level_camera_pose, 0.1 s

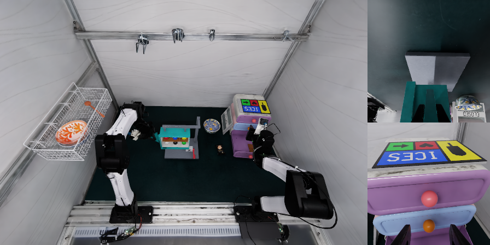R 423 673 533, 23 21 95, 97 -1 -23, 44. L -164 721 487, 42 91 -2, 0 2 100, 10. Camera 865, 1 76 64, 100 -1 0
R606668383523521595597499477044 L459680372542591498500502600010

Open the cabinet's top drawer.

R606667384523519595597500477043 L459680372542591498500502600000
